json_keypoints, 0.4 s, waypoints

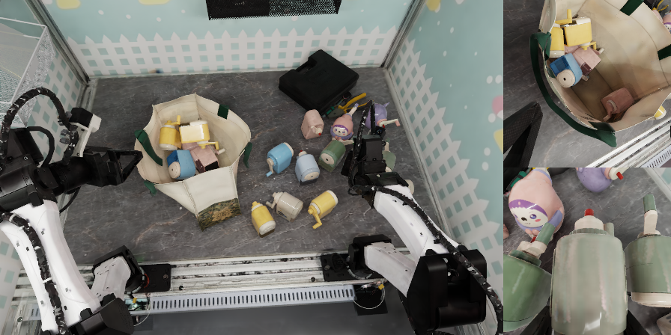R 275 -344 96, 65 -29 -70, -41 -91 0, 52. L 205 256 304, 65 -56 -51, -39 -82 41, 94. Camera -158 1 873, 49 -3 -87, -6 -100 0
{"right": {"points": [196.9, -309.2, 181.0, 289.4, -311.6, 96.5, 259.8, -376.8, 96.4]}, "left": {"points": [127.1, 324.2, 365.0, 182.9, 209.5, 327.7, 227.6, 303.4, 280.6]}}

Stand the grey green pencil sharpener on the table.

{"right": {"points": [194.5, -309.3, 177.7, 277.0, -328.2, 91.1, 264.4, -357.3, 91.3]}, "left": {"points": [125.6, 322.9, 365.3, 181.3, 208.2, 327.4, 225.8, 302.8, 280.3]}}
